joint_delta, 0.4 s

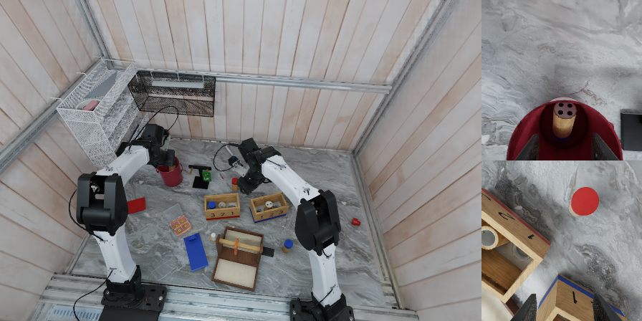R joints 34 122 110 -63 -4 -17, 387 -34 127, 16 21 -96, 78 -63 0, 47. L joints 1 112 89 -36 0 -1, 492 314 126, 52 2 -86, 3 -100 0, 44. Camera -106 -41 880, 64 4 -77, 9 -100 2

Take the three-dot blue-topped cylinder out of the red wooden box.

R471248208465534449501 L500494540445500501499
